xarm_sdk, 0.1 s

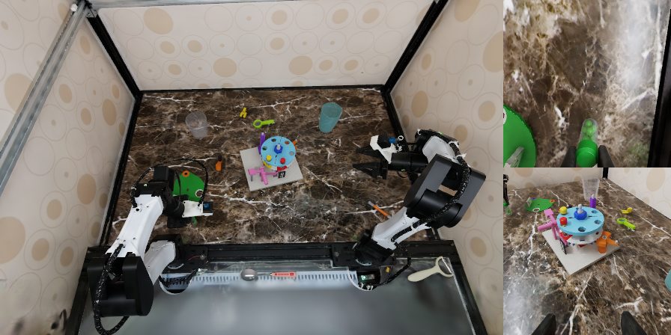R 272 -294 177, 35 86 -37, 93 -37 1, 55. L 124 261 57, 3 -27 -96, -100 -3 -3, 18. Camera -150 43 923, 47 1 -88, -2 -100 -2
right.set_servo_cartesian([272.1, -293.7, 177.4, 177.8, -68.2, 70.5])
right.set_gripper_position(504)
left.set_servo_cartesian([124.2, 261.4, 56.6, -178.5, -15.9, -89.0])
left.set_gripper_position(161)

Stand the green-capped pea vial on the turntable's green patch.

right.set_gripper_position(511)
left.set_gripper_position(0)
